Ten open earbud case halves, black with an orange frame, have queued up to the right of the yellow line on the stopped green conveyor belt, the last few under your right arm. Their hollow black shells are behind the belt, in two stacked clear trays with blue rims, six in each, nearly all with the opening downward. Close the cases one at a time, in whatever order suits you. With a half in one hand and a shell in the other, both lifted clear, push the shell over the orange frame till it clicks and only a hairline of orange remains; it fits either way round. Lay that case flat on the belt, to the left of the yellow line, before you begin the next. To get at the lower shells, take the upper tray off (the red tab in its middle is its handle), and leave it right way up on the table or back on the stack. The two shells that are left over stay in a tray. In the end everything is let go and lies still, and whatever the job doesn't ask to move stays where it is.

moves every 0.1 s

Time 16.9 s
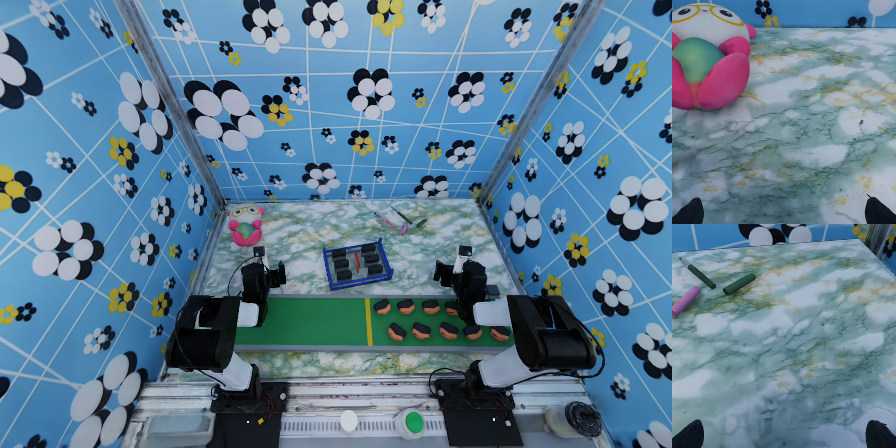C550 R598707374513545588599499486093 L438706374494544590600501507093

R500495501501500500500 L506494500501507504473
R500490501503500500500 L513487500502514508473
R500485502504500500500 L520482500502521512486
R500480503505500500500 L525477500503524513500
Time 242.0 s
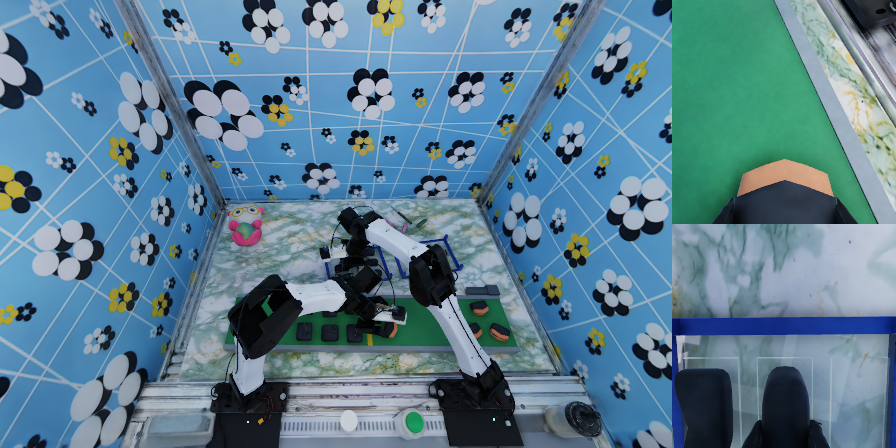C550 R505717377468594493482501598024 L537712320565572475466498406052

R500473500 L501470500
R501472497495506503490 L500464503501498498490
R505475492489512505490 L500461505502496496490
R507479487483517506490 L496465508502493496490
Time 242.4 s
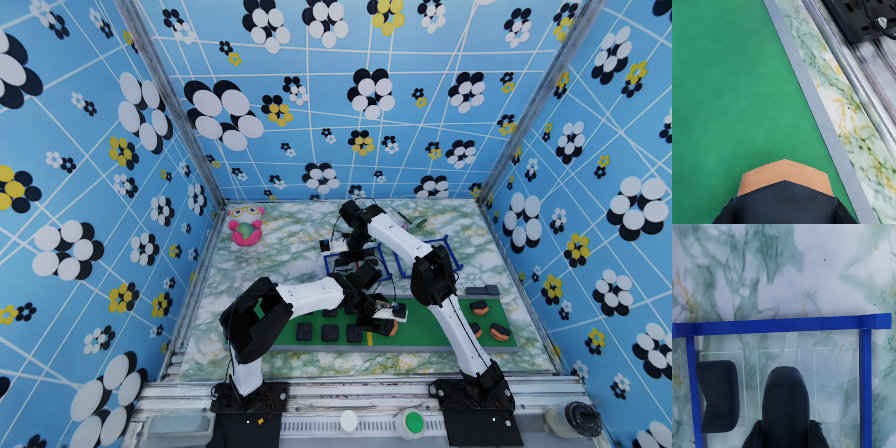C550 R505710378465593493488503599024 L536705319565572475466498406052

R505475486481520509490 L494470510501490496490
R503473483480520511490 L490476512500487496490
R501473481479520512490 L486482514500484497490
R500476479478520512490 L484485516500482496490
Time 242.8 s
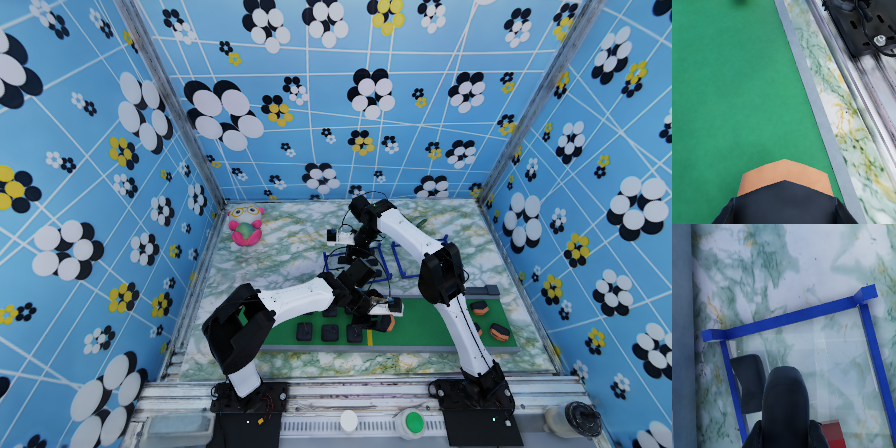C550 R508703375456589486507519598024 L533700320568571482475499403052

R500480478478520512490 L486485519501481494490
R500482478478520512490 L486485521502480492490
R499481480480520512490 L487485523503479490490
R497480482481520513490 L487486524504479490490
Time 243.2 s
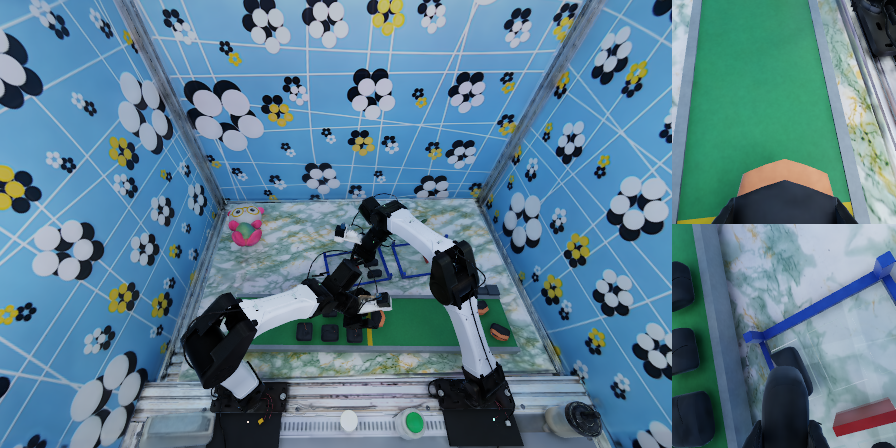C550 R511700369447582479525539589024 L526699323573568493492499400052

R497480482482519514490 L487485525504478489490
R497481482482519514490 L487485527505478488490
R497482483482519514490 L486485527505477487490
R497483483482518514490 L486485528505477487490
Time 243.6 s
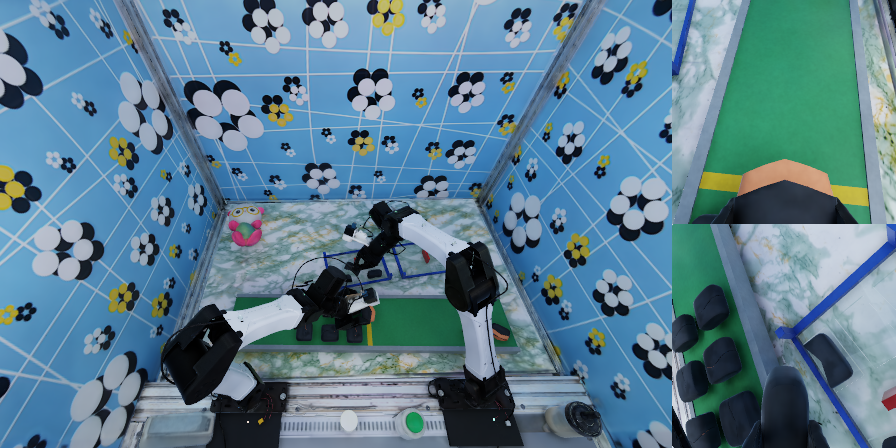C550 R514696363436574477538556574024 L519700326576564509511500401052

R497483483482518515490 L486484529506477486490
R497483482481517515490 L486484530506476485490
R497483482481517515490 L485483531507476485490
R496483483482515514490 L487482531507477485490
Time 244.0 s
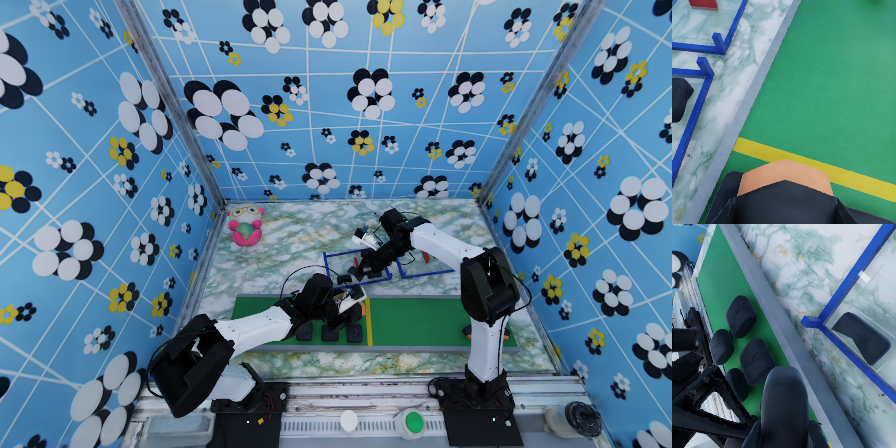C550 R516694356426564478545571554024 L513702331577559525531500405052

R496484485484513513490 L489480530507479486490
R495485488487510512490 L491479528507482487490
R495488493491507510490 L495479523507487489490
R495490494492505509490 L496479521507489489490
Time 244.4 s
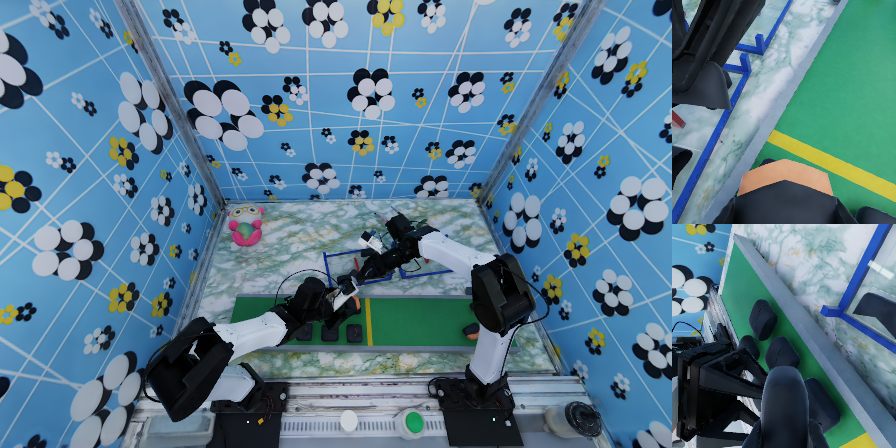C550 R516691352420556480546579540024 L509702335576554537544499410052

R496492493493504508490 L496480519507489490490
R497492491492504508490 L495482518506489490490
R498492490493504508490 L494482518506489491490
R498491491493504508490 L494482518506489490490
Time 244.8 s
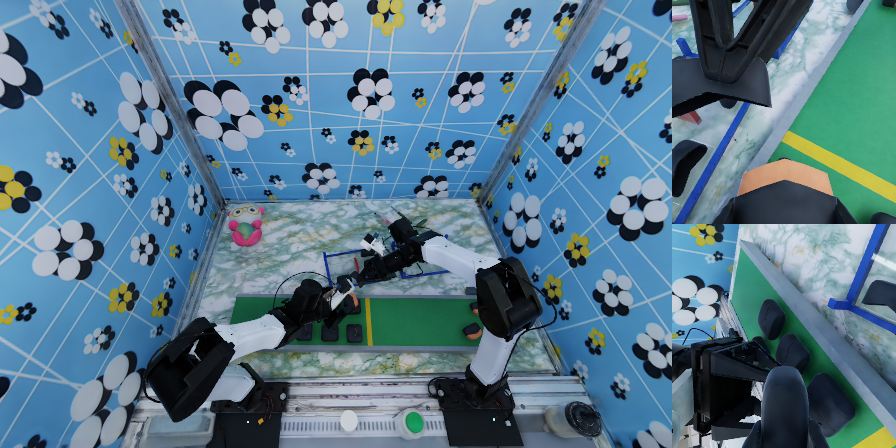C550 R516691350418553480545583533024 L508702337575551542550499413052

R498491493494503508490 L495482517506490491490
R496492496496501507490 L497482515506492492490
R496494498498500506490 L499481514506494493490
R496495498499499505490 L499482512506495493490
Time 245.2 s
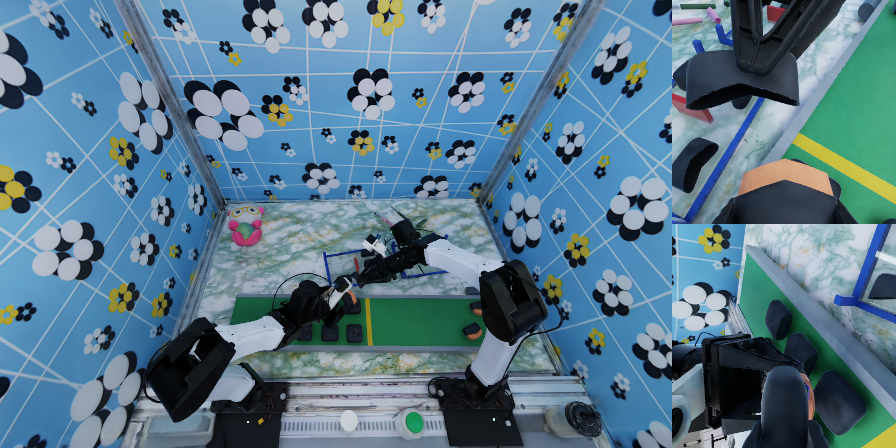C550 R517689349416550481545585528024 L507701338574549546554498416052

R497496497499499505490 L499483511505496494490
R497496496499498505490 L500484510505496494490
R498497497499499504490 L500484510505496494490
R498497499 L500485508504497495490
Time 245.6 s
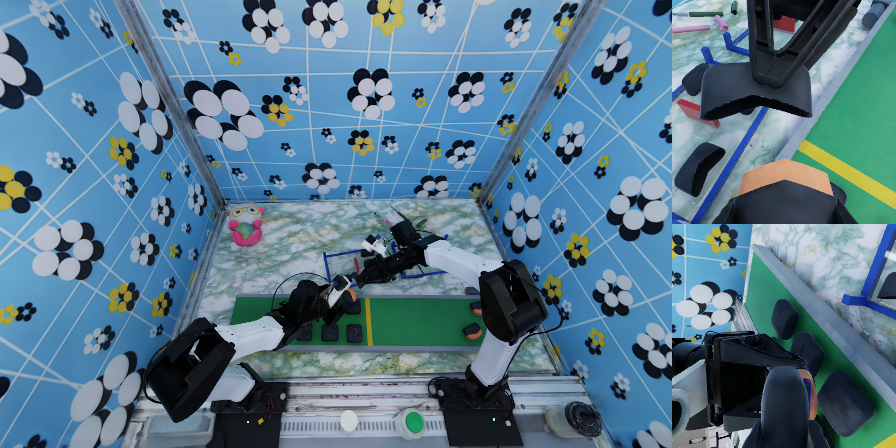C550 R516689348414547480542587527024 L507700340574546549556499417052

R499498499 L500489506503498496490
L500493503502499498490
L501498501
hold
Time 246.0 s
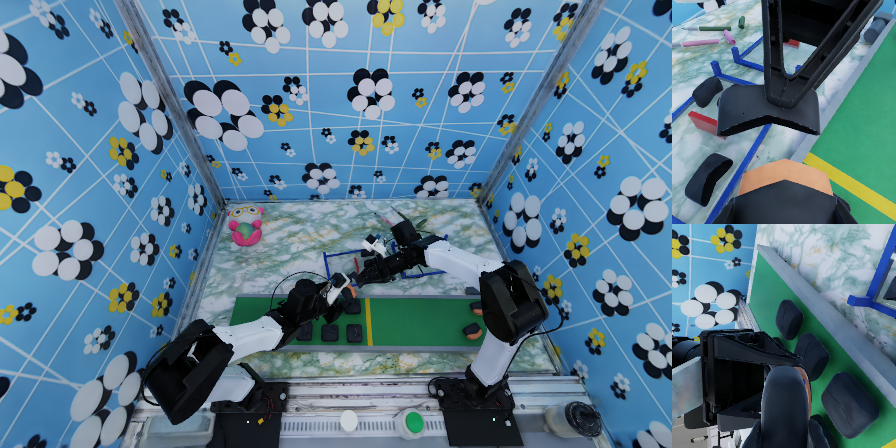C550 R516688348413546480540588527024 L507697341575543551557499418052

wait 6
R501501498501499499490 L499500498
R502501497 L499498498500500500490
R502501497 L500496500501500499490
R502501497 L501496501
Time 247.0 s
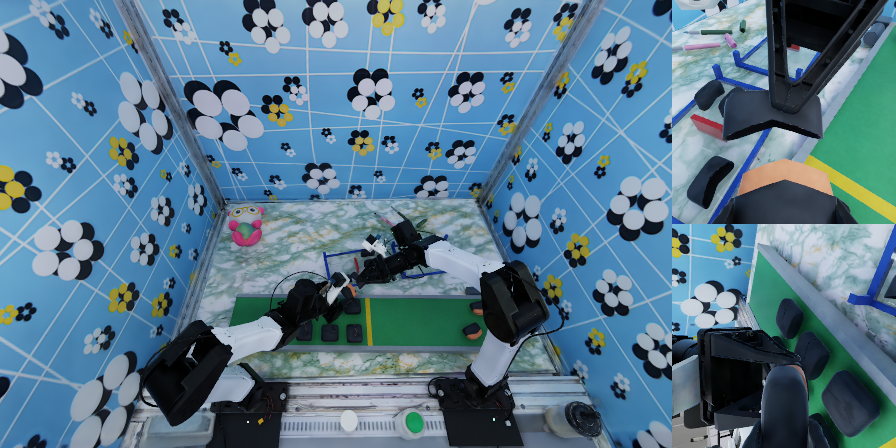C550 R516688348413546480540587527024 L507696341575542551557499418052

R501502498 L502497502
R501502498 L503496502
R501502499 L504494504501500499490
R501502499 L504493505
R501502499 L504492505
L504492505
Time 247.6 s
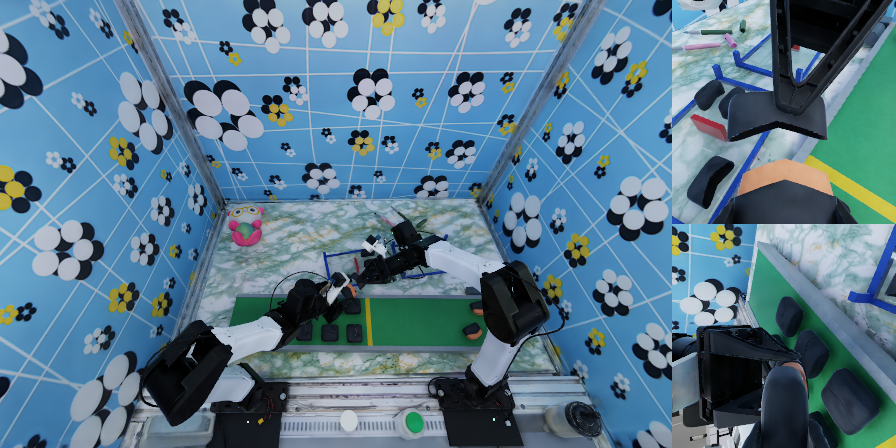C550 R516688347414546479540587528024 L507696341575542552557499418052

L504492505
L505493505
L505493505
L503495504
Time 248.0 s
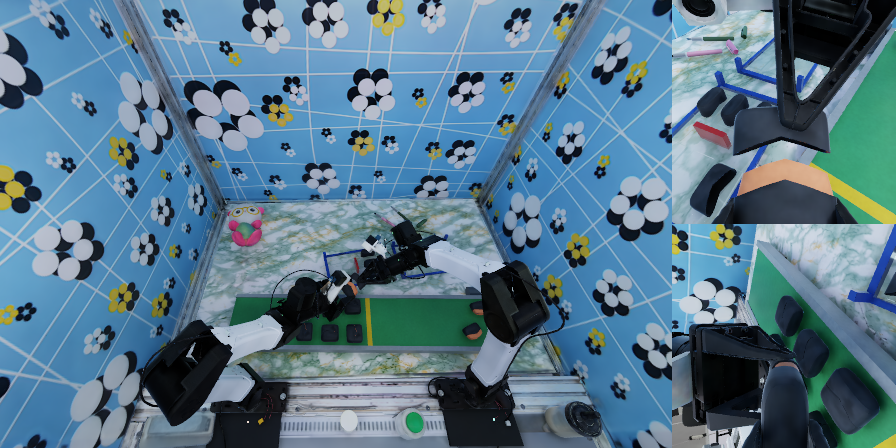C550 R516688347414546479540587528024 L508694342575540552557500418052

L501499502
L500502500
L500503499
L500502500
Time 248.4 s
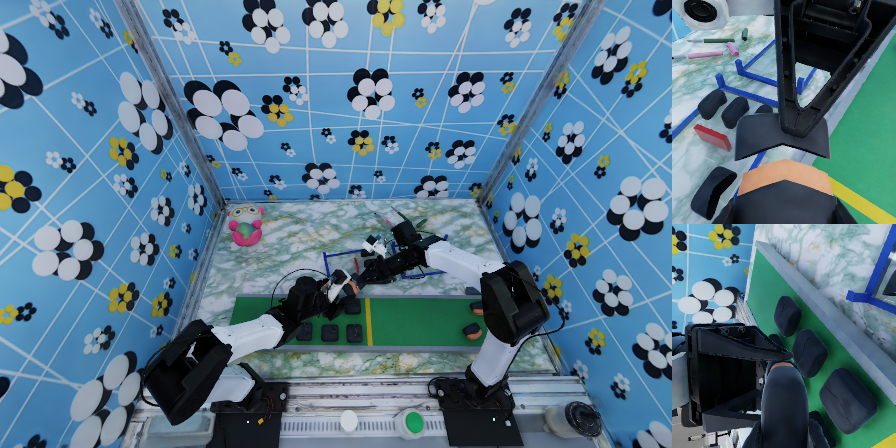C550 R516688347414547480541587528024 L508694343575540552557500418052

hold
hold
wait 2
L501499501
L502498502
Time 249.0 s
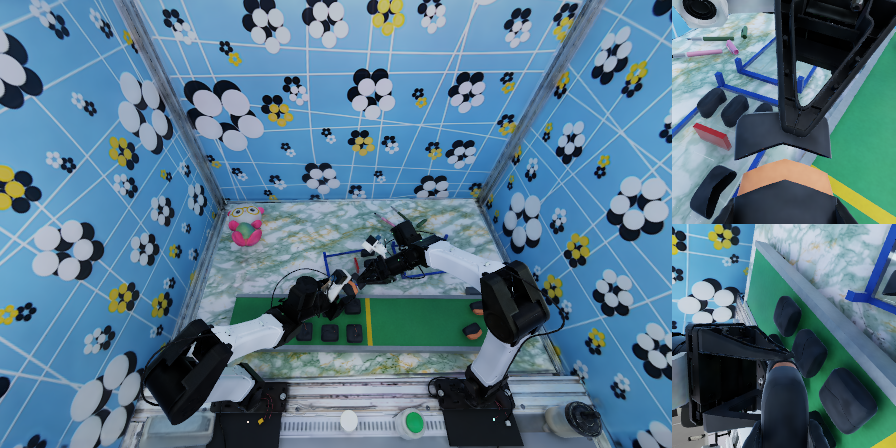C550 R516688347414547480541587528024 L508694343575541552557499418052

L503496503501500499490
L503495504
L503495504
L503494504502500499490
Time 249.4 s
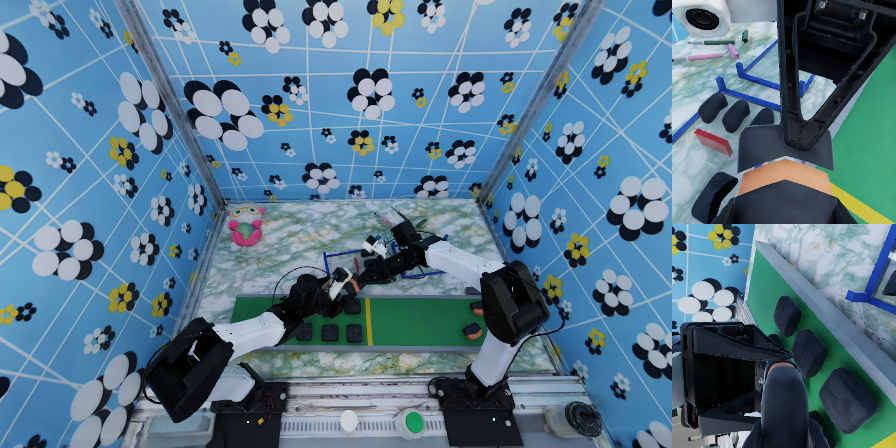C550 R516688347414547480541587528024 L509693344575540552557500418052

L504495504
L504497504
L505497504502500495490
L507497503504499491490
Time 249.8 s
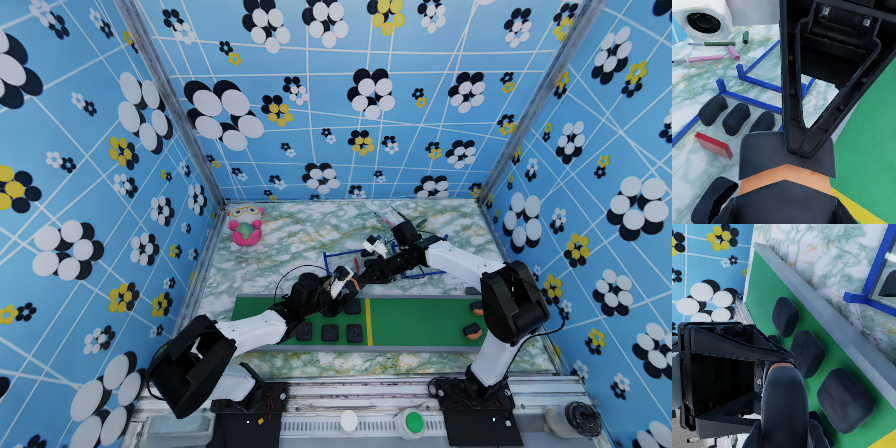C550 R517689348414547481542587528024 L510693345576539552557499418052

L508496504506499488490
R498498498 L508494503508499487490
R497497496 L505493502507500490490
R496496496499498503490 L502492500505500493490
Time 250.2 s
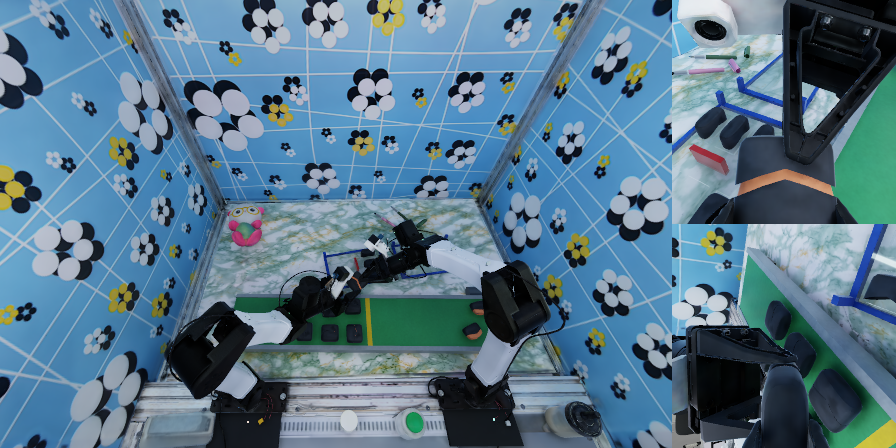C550 R518690349415549482544586528024 L512694347578531554558497419052

R496496495499498503490 L501491499504500495490
R496496495499498503490 L501492498504500496490
R496496495499498503490 L501492498504500496490
R496496495499498503490 L501492498504500496490
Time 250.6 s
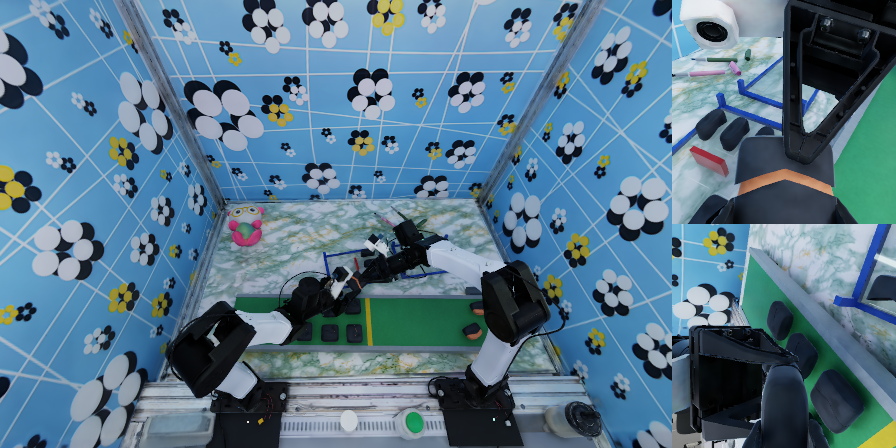C550 R518689349414548482542586528024 L512694347578530555558497419052

R497497495 L501493499504500497490
R497498496 L502493500503501498490
R498498497 L501495500
L500497501
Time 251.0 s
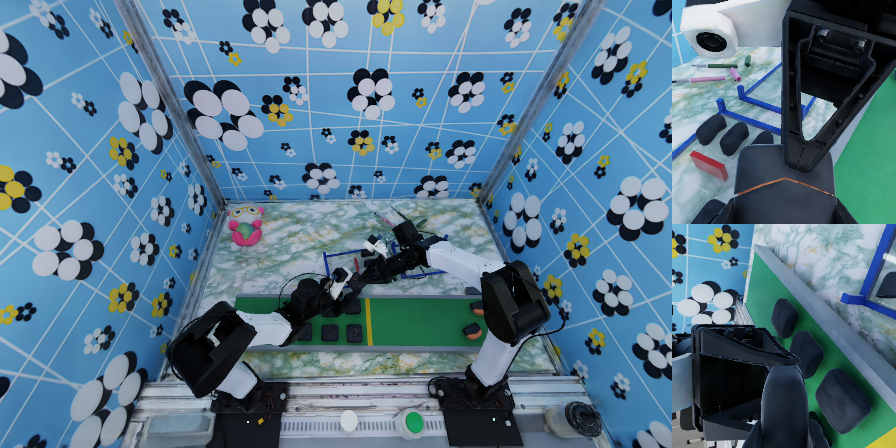C550 R517689348414547481541587528024 L512693346579527555558497419052

L500497501
L500497501
L500498501
L500498501
L500498501
L500498501
L500498501
L500498501
L500498501
R499500500500500500516 L500498501
R499500500500500500516 L500498501
R500500500500500500511
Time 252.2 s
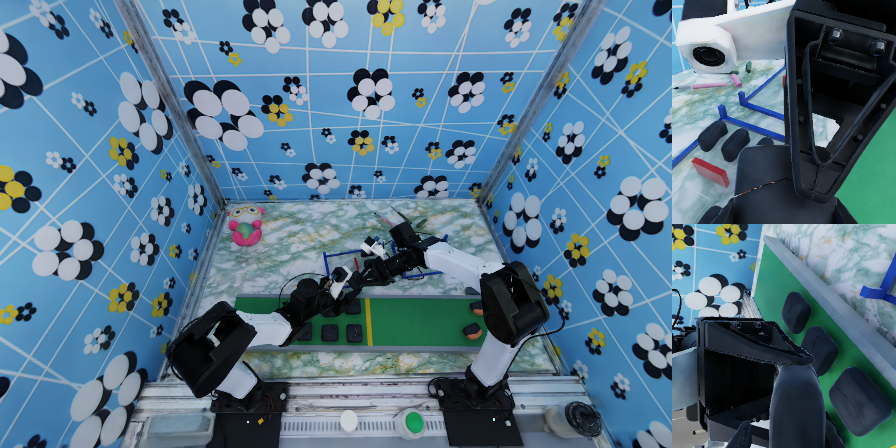C550 R515687345413544477537588528038 L512691347579525556558498419052

R507504509501503497500 L499503500
R508504511502504497500 L499505499
R507504510502504497500 L500505499
R508503510502503497500 L500505499
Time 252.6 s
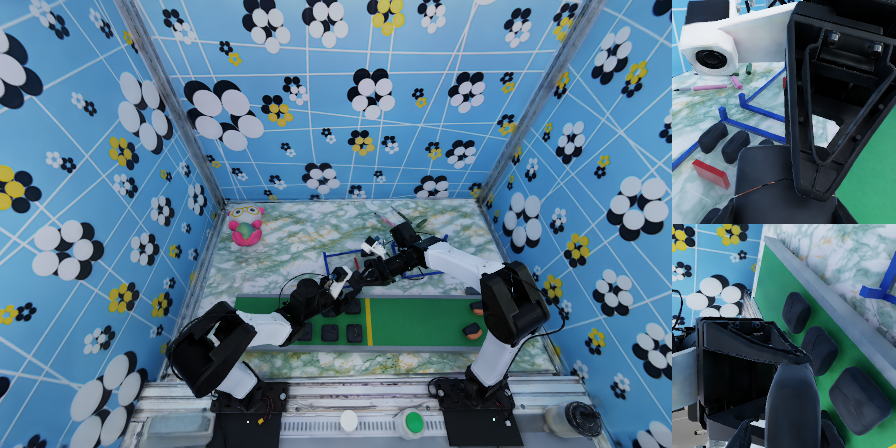C550 R515687346413544477537589527038 L512691347579524556558498419052

R507502509502502497500 L500505499
R511497511502501497500 L500504499
R515493514502501497500 L500502499
R521492514504501496500
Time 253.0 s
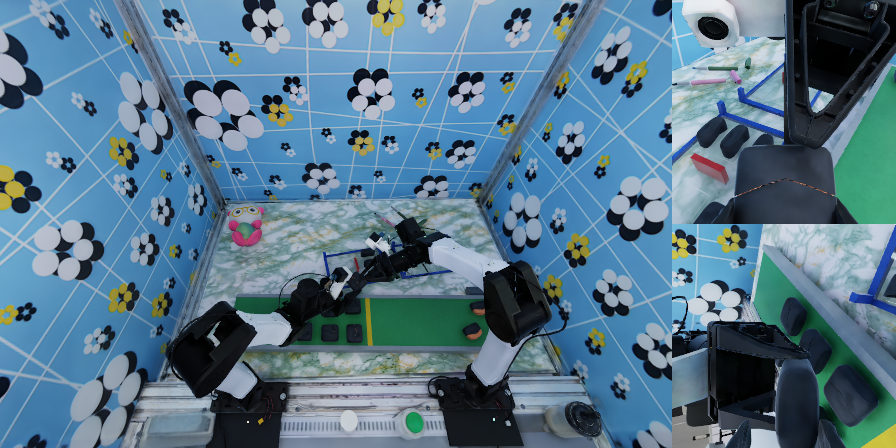C550 R518686349413545480539588527038 L512692346579527555558497419052

R525497509504501494500
R529504500504500491528 L486495501502504506490
R531505497505500489528 L472492502504507512490
R524503497506500490515 L472491502504507512490
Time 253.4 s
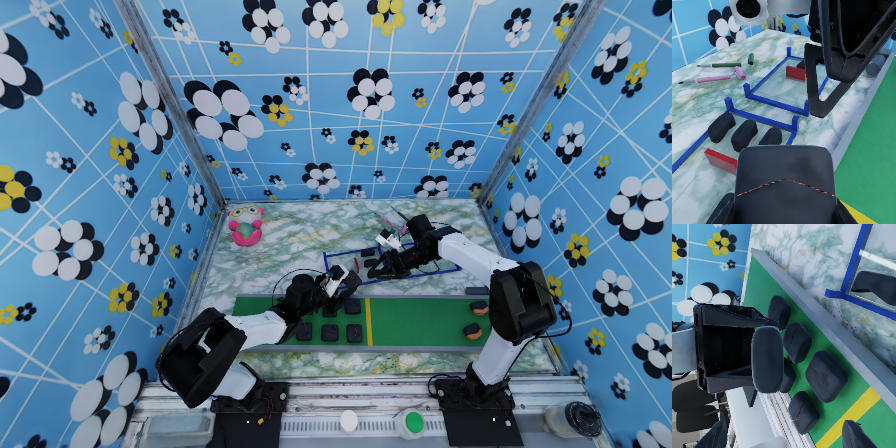C550 R528684351415550484544585529066 L507690348578529555557503418052

R523503495506500490500 L470494497504509513490
R524506493506500489500 L467505491502511515490
R528510492505500488500 L458508489502512516490
R523512493503500490500 L470506490502510512490
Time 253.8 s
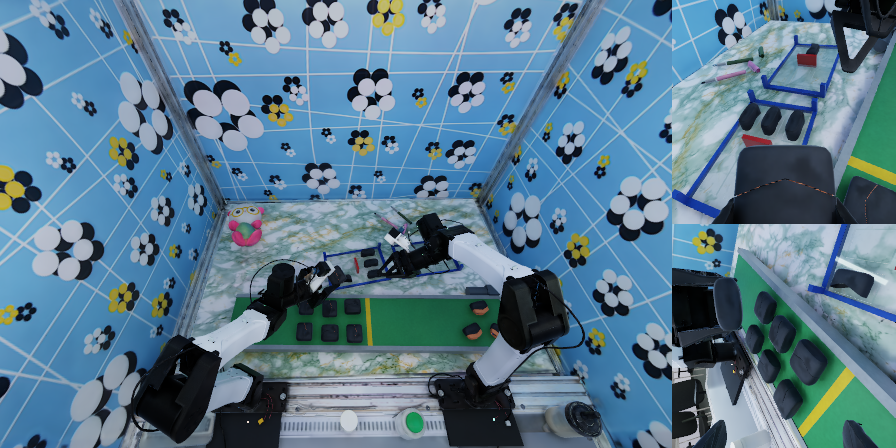C550 R533683350418555488549580535066 L496687349577535553552513415052

R524514491503500489500 L473505485503512512490
R527515488503500488500 L470507481503512514490
R532515486504501487500 L461506481504511515490
R536515486506501486500 L460507478503511515490
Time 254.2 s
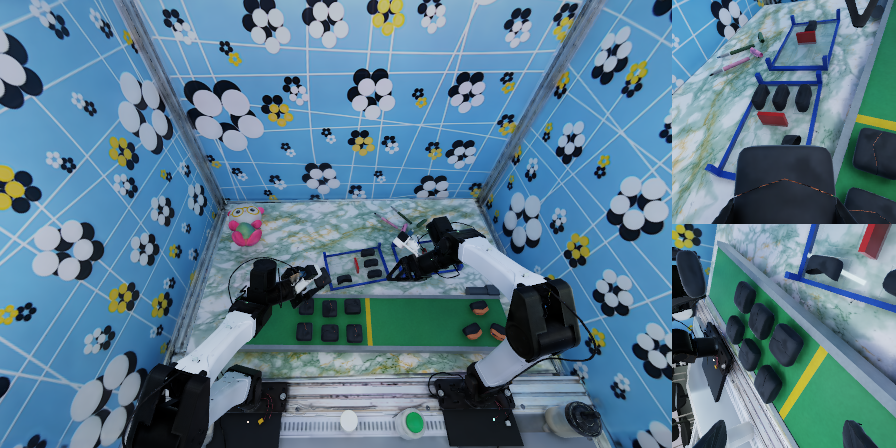C550 R542685347423563493556574538066 L483686348575542551543527414052

R537517484506501485500 L462513473500512514490
R535517485505501485500 L466518470497512513490
R536518484505501484500 L470524466492512513490
R538519483505501484500 L474527462489513513490
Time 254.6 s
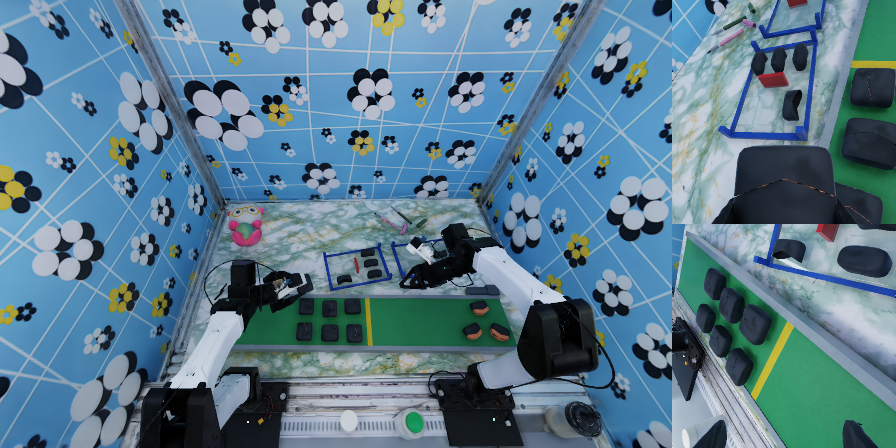C550 R552687343430571501565564541066 L470689343571553547533534412052

R537520482504500484500 L476529461486512512490
R537520482504500484500 L477529457482510508490
R536520482504500484500 L478528452479508503490
R537520481503500484500 L478525449478507500490
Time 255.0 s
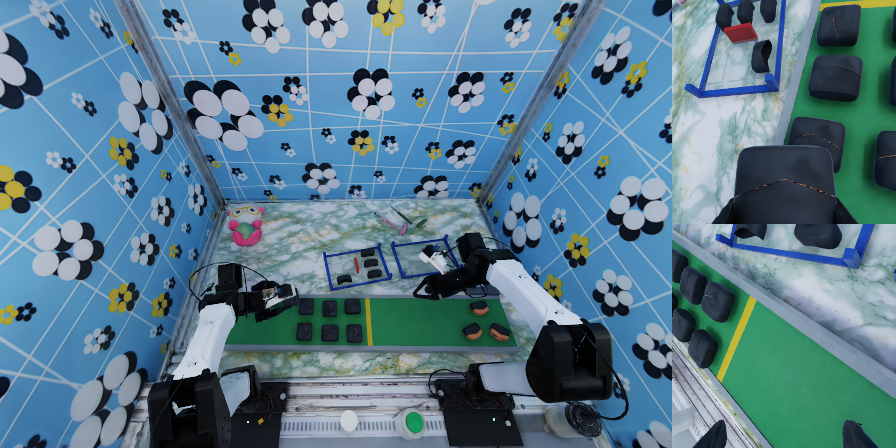C550 R562691338439579508573553543066 L460696336565566536525526407052

R528516485502500487500 L488518457481506497490
R528517485502500487500 L492514454481507496490
R530519483502500486500 L491512451481507495490
R535520481502501485500 L486513447478506495490
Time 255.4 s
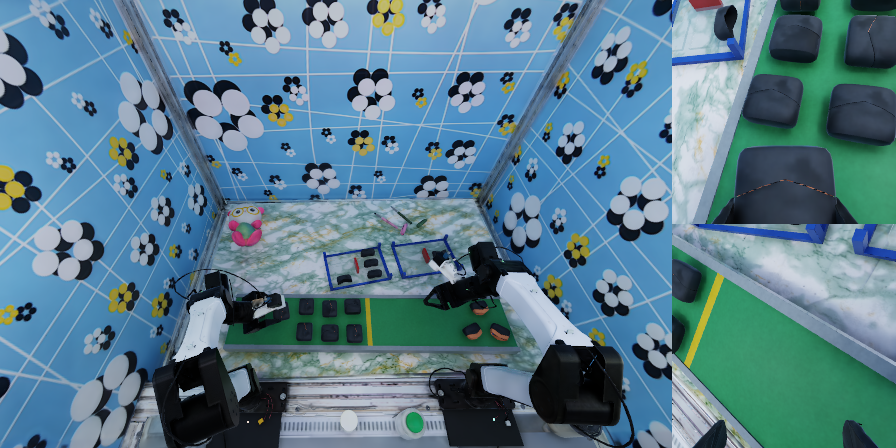C550 R570694334447584514579542544066 L453701327566571526522515404052

R528516485501500487500 L492510454481506495490
R530518483501500486500 L502510463485506496490
R534521480502501485500 L508510473489505496490
R535522479502502485500 L509511478490502495490
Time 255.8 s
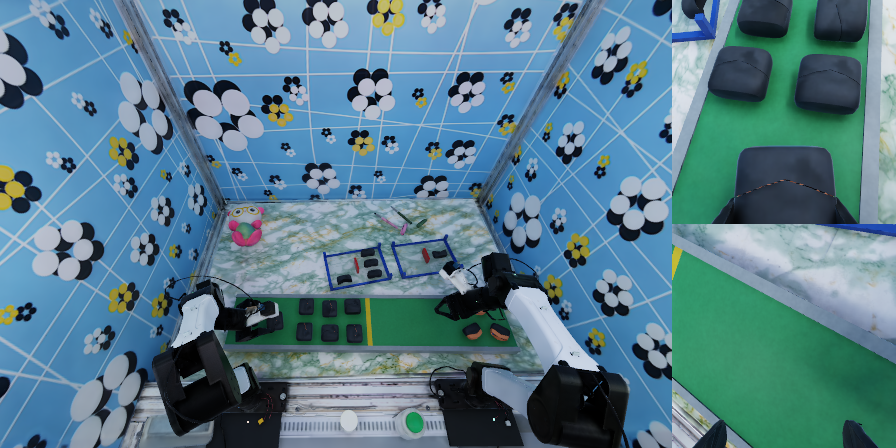C550 R579698329457588521584531543066 L450704322566572519518509402052

R537521479503501483500 L510516479489501495490
R535521479502501483500 L510519479489500495490
R534521480501501484500 L509519480490500495490
R525516486500499487500 L509514481490500495490
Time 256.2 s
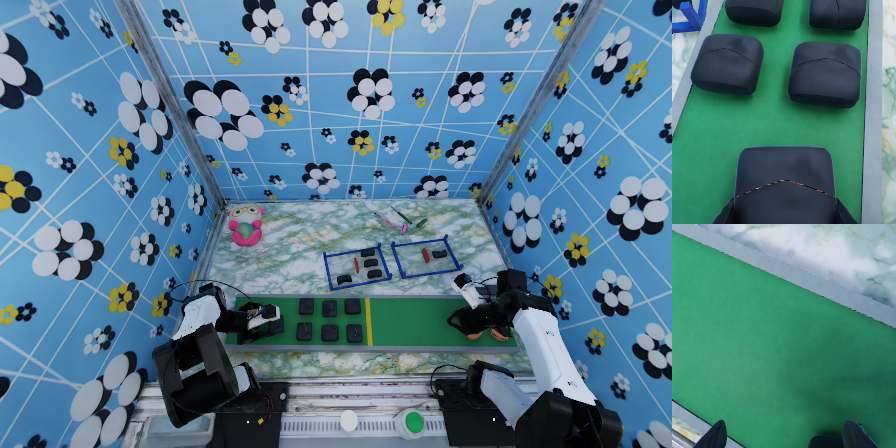C550 R588702323469591528589518541066 L450708321567572517517508402052

R522514489499499488500 L509510482491500495490
R520514489499499489500 L509508482491499495490
R520514488499501490500 L510508481490499495490
R518512489498501491500 L510507480489499495490
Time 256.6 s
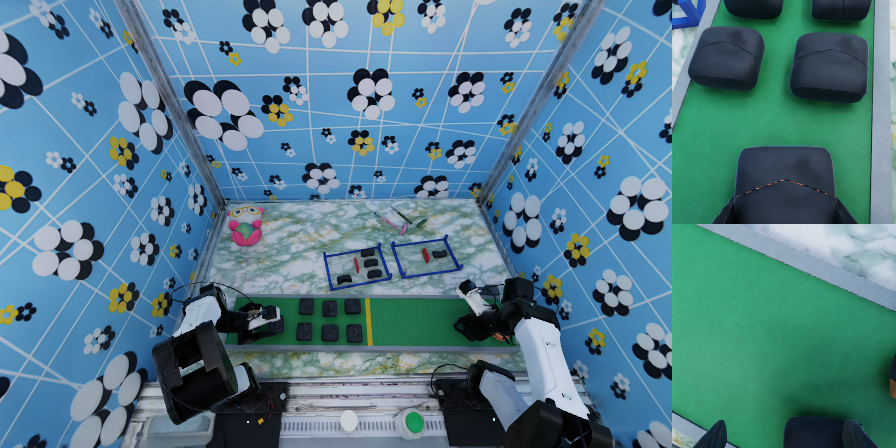C550 R593704321477592531591509541066 L450710322566573518516510402052

R515511491498500492500 L510506480489499495490
R513510492497500493500 L510506479489499494490
R513510492497500493500 L510506479488499494490
R513510492497500493500 L511507478488499494490
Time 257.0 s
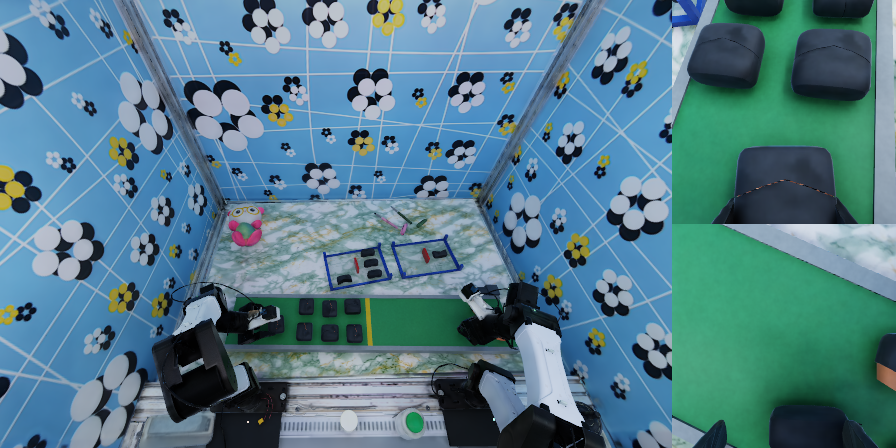C550 R596706319481593532591504540066 L450710322566573518516510402052

R513510492497501493500 L511506479489499494490
R510509493497500495500 L511505479489499495490
R507507495497500496500 L511504479489499494490
R506506496496500497500 L511504479489499494490
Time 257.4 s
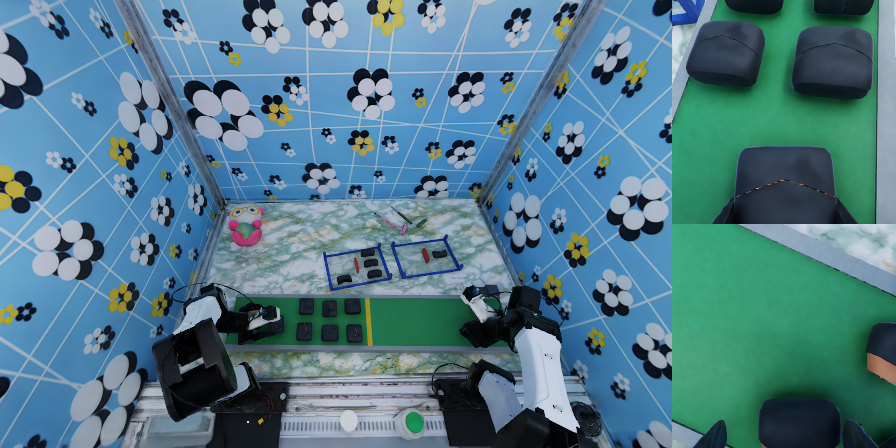C550 R597706318484593534592501540066 L450711322566573518516509402052

R505506496496500497500 L511504478489499494490
R505506496496500497500 L510502481490499495490
R505506496496500497500 L507500486492499496490
R504505497496500498500 L504499491494499497490
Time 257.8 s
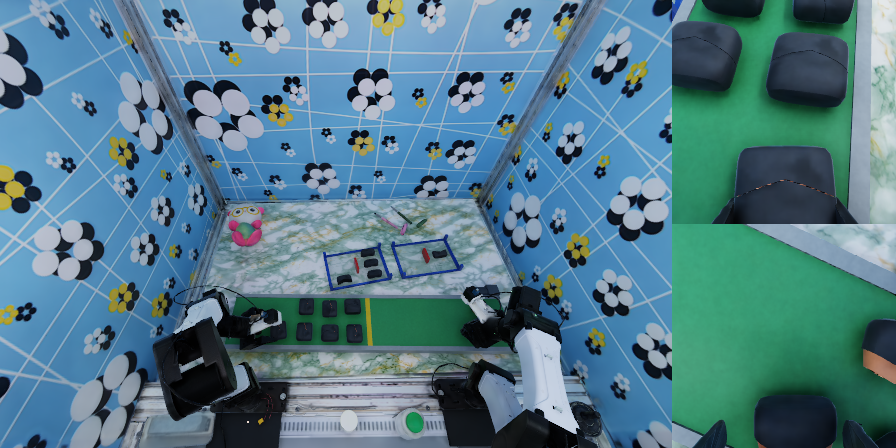C550 R598707318486593533592499540066 L452712318569571513517502401052

R502504497497500499500 L503499495496499498490
R501503498 L501499497
hold
hold
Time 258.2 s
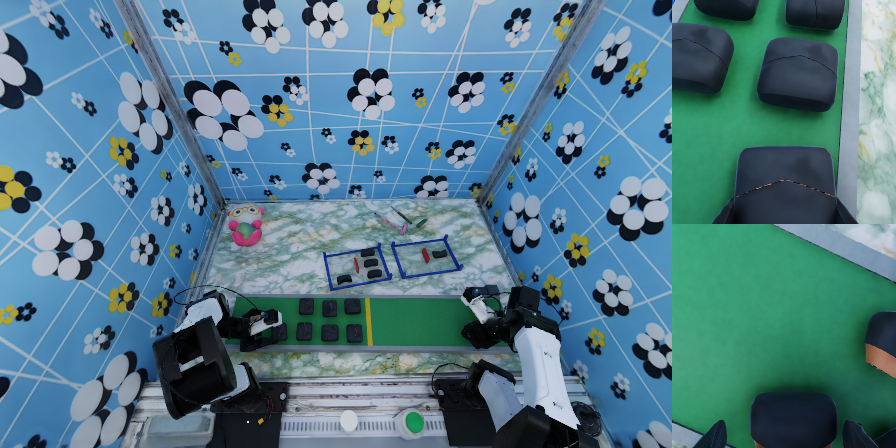C550 R599708317487594531592499540066 L452712316570571511517499401052

hold
hold
R501499502 L500500501501500500514
R503499504500499501500 L500500501501500500511
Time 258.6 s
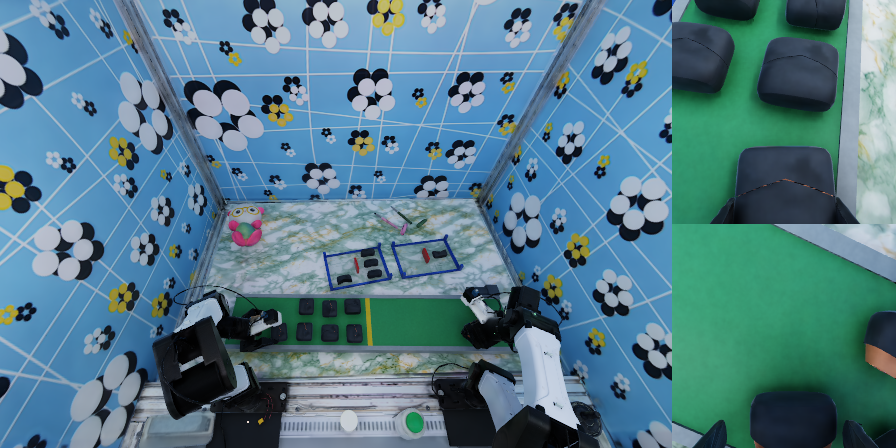C550 R599708317487594531592499540066 L452712316570571511517499402058

R503507504 L500494501501500500508
R502512504 L500488501
R501511504 L500481501
R500507503 L499476503
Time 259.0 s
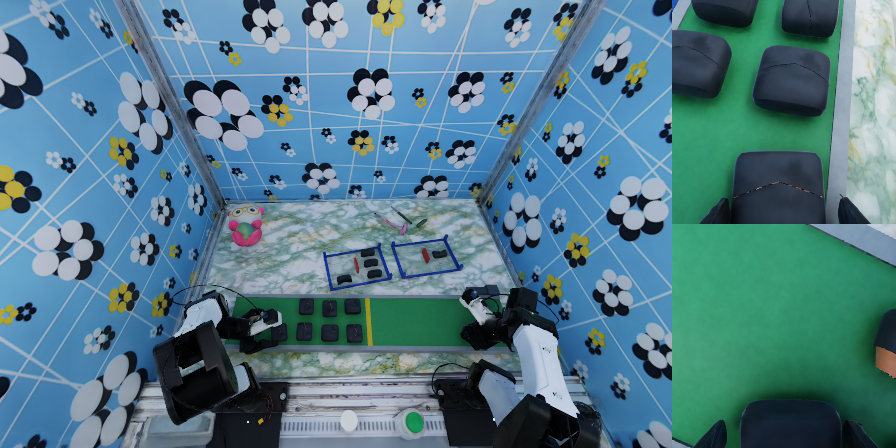C550 R599712317487595529591500541066 L453709316570571511517498402063

R500503504 L498476504
R500502504 L499479503
R499502502 L500482502
R499501502 L500484502
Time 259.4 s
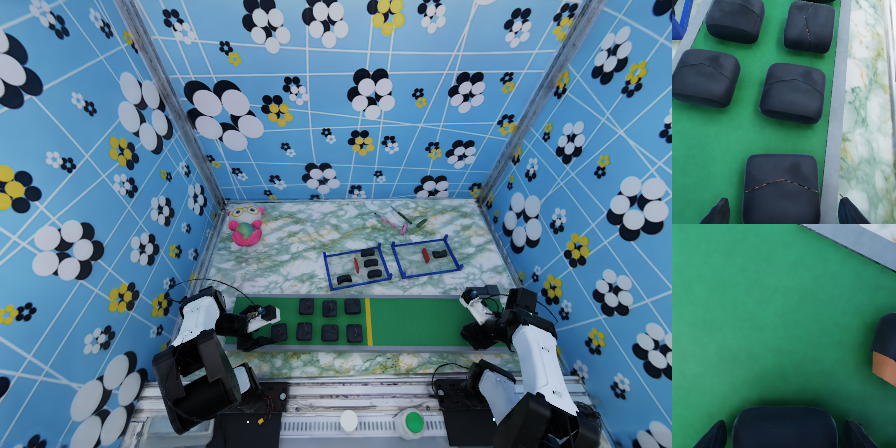C550 R600712318487594530591499541066 L452704316570571511518498402063

R498501501 L499485503
R498502501 L499485504
R498502501 L499486504
R498502501 L499489504
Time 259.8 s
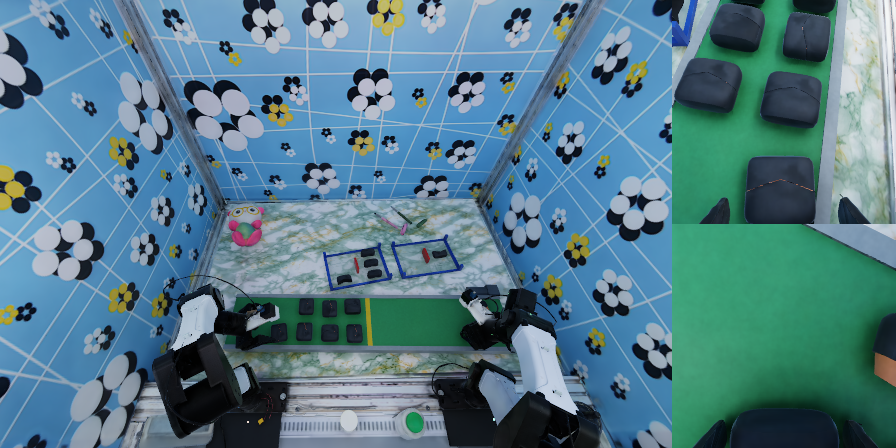C550 R600713318487594530591499541066 L453701316570570511518497402063

R498502501 L499492504
R498501501 L498494504
R498500501 L498494505
R498500501 L498495505503501501500
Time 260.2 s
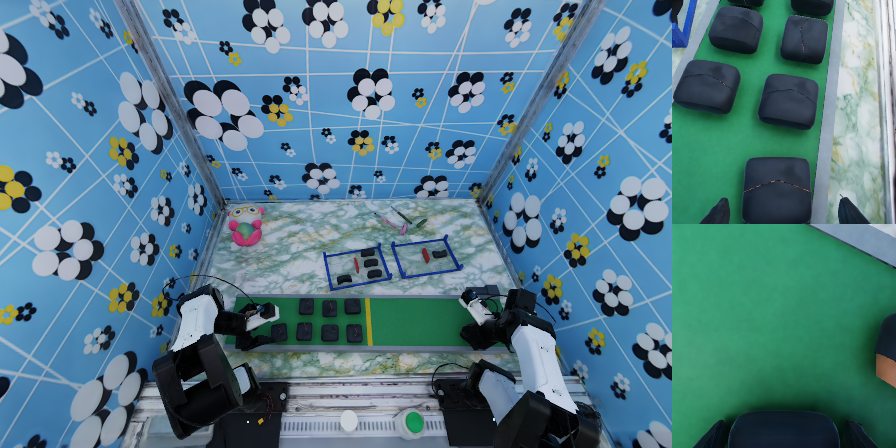C550 R600713318487594531591499541066 L453700315570570511518497402063

R498500501 L498495506503501501500
L498496505503501501500
L499497503
hold
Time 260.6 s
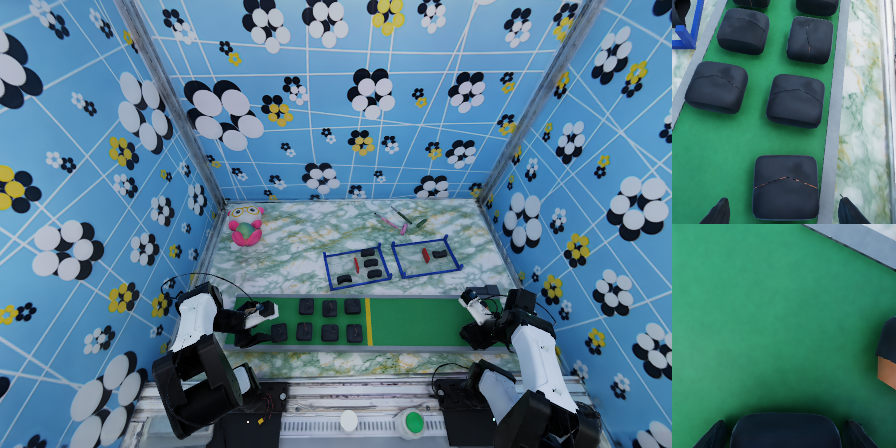C550 R599713318487594531591500541066 L452699317570571512518499402063

hold
hold
hold
R500500500500500500472
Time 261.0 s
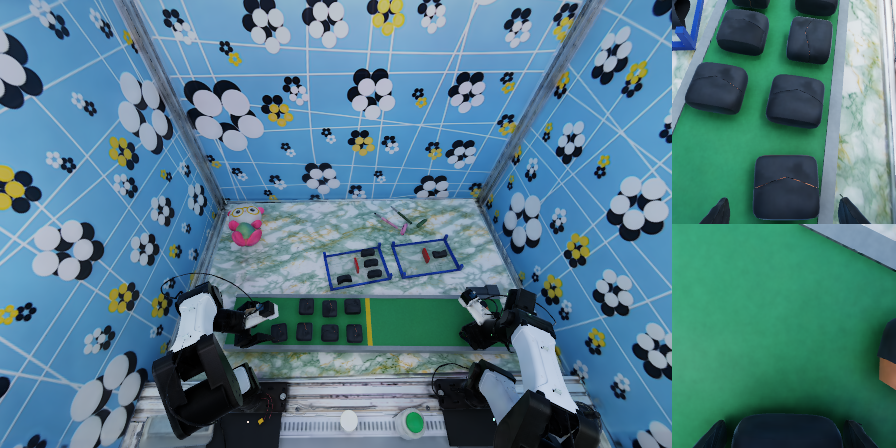C550 R599713319486594531591500541060 L452699317570571512517499402063

R500500500500500500472
R501500500500500499486
R501500500500500499487
R501500500500500500487
R501499500500500500487
R501494500
